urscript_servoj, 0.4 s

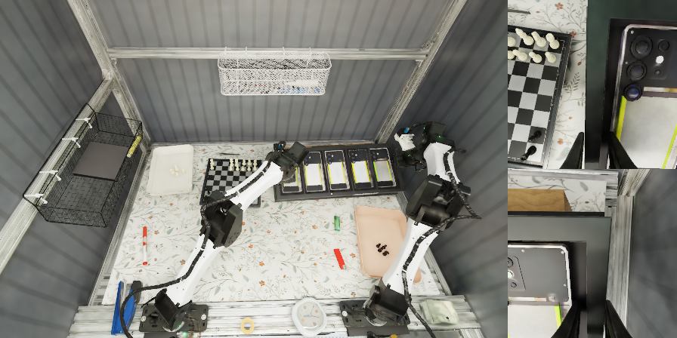R joints -29 137 128 -54 -16 -28, 527 -533 118, 51 3 -86, 6 -100 0, 26. L joints -43 143 137 -60 -22 -43, 464 -42 110, 54 2 -84, 7 -100 2, 27. Camera -120 68 883, 63 -2 -78, -2 -100 0
servoj([-0.4988, 2.3966, 2.2399, -0.9399, -0.2722, -0.4833]) # right
rq_move(186) # right
servoj([-0.7447, 2.4963, 2.3917, -1.0427, -0.3842, -0.7483]) # left
rq_move(184) # left

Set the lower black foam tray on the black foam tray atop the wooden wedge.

servoj([-0.5116, 2.4232, 2.2893, -0.9694, -0.2733, -0.4926]) # right
rq_move(187) # right
servoj([-0.7412, 2.4712, 2.3328, -1.0307, -0.3861, -0.7408]) # left
rq_move(186) # left
